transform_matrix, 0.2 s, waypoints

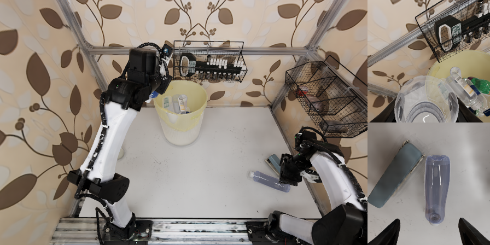R 205 -372 123, 7 -1 -100, -92 40 -7, 75. L 459 160 462, 92 -11 -38, -28 -86 -42, 58. Camera -57 63 802, 63 1 -77, 1 -100 0
right matrix: -0.397 -0.915 0.070 0.205 -0.918 0.398 -0.011 -0.372 -0.018 -0.068 -0.997 0.123; gripper: 0.075
left matrix: 0.281 -0.282 0.917 0.459 -0.496 -0.861 -0.113 0.160 0.822 -0.423 -0.382 0.462; gripper: 0.058

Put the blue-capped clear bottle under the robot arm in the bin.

right matrix: -0.414 -0.910 -0.002 0.193 -0.910 0.414 -0.002 -0.371 0.002 0.001 -1.000 0.116; gripper: 0.076
left matrix: 0.278 -0.278 0.920 0.454 -0.493 -0.863 -0.112 0.161 0.824 -0.423 -0.377 0.466; gripper: 0.034
